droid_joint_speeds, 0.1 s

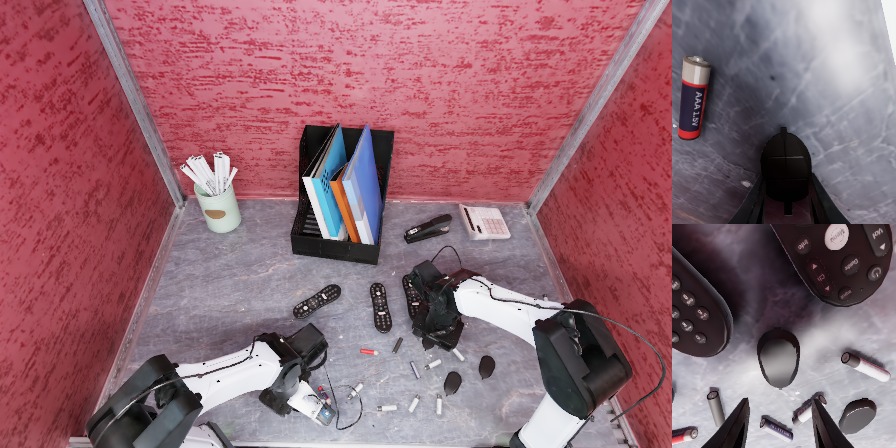R joints 29 100 62 -52 -1 59, 257 -163 39, -1 -1 -100, -50 -87 1, 47. L joints -45 80 35 -44 1 78, 136 172 13, 0 -1 -100, -85 53 0, 33. Camera -111 81 910, 65 -1 -76, -1 -100 1

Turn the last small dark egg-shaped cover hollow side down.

[0.01, -0.18, -0.12, 0.09, -0.01, -0.11, 0.51, 0.00, -0.11, 0.00, -0.09, 0.05, 0.00, 0.99]
